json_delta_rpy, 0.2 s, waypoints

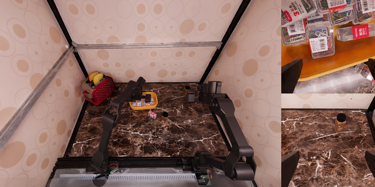R 350 -312 285, 76 -2 -65, -1 -100 1, 86. L 431 57 108, 17 -18 -97, -18 -97 15, 83. Camera -124 55 876, 64 0 -77, -1 -100 -1

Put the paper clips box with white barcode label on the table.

{"right": {"position": {"x": 0.0, "y": 0.0, "z": 0.3}, "rotation": {"roll": 0.0, "pitch": -0.1, "yaw": 0.0}}, "left": {"position": {"x": 6.8, "y": 25.1, "z": 5.1}, "rotation": {"roll": 0.4, "pitch": 4.9, "yaw": 7.1}}}
